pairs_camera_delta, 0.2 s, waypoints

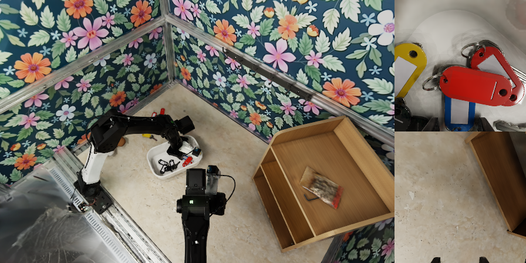R 79 242 796, 50 21 84, 86 -2 -50, 33. L -72 116 1116, 21 62 75, -43 75 -50, 30. Camera 1010, 0 -56 -83

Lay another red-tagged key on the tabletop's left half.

R: position x=+0 y=+0 z=+0 grip=+1 | L: position x=-3 y=-10 z=-12 rotation rx=-0.1 ry=-0.1 rz=+0.0 grip=+7
